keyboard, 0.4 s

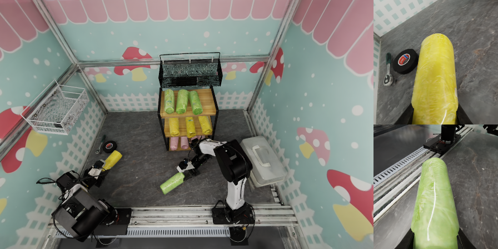R -44 816 315, -71 49 -51, -59 0 81, 40. L -481 820 367, 21 48 85, 85 34 -40, 41. Camera 893, -1 77 64, 100 2 0

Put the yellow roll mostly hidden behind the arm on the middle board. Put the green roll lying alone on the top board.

R> d2 r14 w2 e3 x40 L> d7 r7 s4 k2 l1 x41
